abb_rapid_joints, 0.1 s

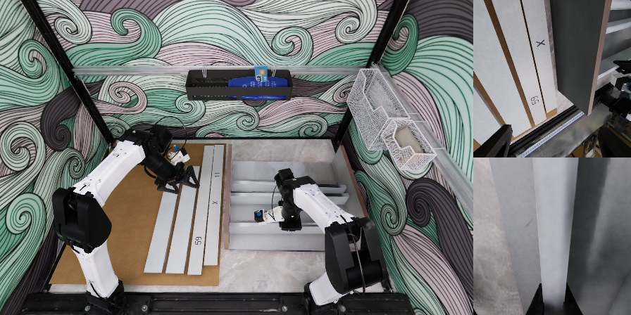R joints 14 89 58 -60 0 -76, 245 -241 79, 0 0 -100, 100 0 0, 15. L joints -18 110 104 -81 33 -9, 327 104 199, -12 -53 -84, -13 -83 54, 89. Camera -127 -75 895, 65 1 -76, 0 -100 -1
T_ROB_R: MoveAbsJ [14.2,88.9,58.0,-60.0,0.0,-75.7], vmax, fine, tool0;
T_ROB_R: g_MoveTo 14.9;
T_ROB_L: MoveAbsJ [-17.9,109.8,104.2,-81.1,32.5,-9.1], vmax, fine, tool0;
T_ROB_L: g_MoveTo 88.8;

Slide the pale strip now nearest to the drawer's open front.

T_ROB_R: MoveAbsJ [17.6,78.7,48.4,-59.6,0.2,-71.3], vmax, fine, tool0;
T_ROB_R: g_MoveTo 0.0;
T_ROB_L: MoveAbsJ [-20.5,106.7,107.9,-84.6,46.8,-8.1], vmax, fine, tool0;
T_ROB_L: g_MoveTo 91.8;
